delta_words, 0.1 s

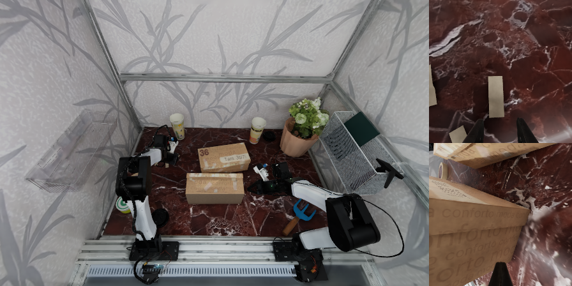R 184 803 392, -76 62 17, 65 71 27, 0. L -226 844 603, 20 85 49, 95 -5 -31, 33. Camera 879, 1 76 65, 100 -1 0

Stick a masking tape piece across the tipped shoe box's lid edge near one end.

R right 0 L left 1 up 3 away 12 tipaway 3 ccw 1 tipleft 2 open 1
